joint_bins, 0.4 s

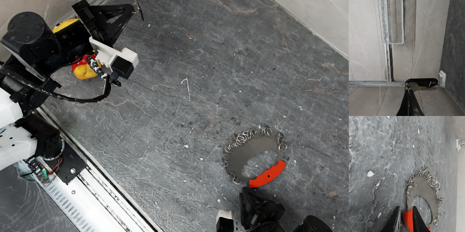R joints 13 88 23 13 -42 -104, 264 -132 33, 30 75 -59, 61 32 72, 17. L joints 10 45 23 22 20 90, 323 305 269, 99 -17 -2, -2 0 -100, 2. Camera 145 -2 750, 19 18 -97, 70 -71 0

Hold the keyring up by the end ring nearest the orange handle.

128 128 128 128 128 128 45 128 128 128 128 128 128 0
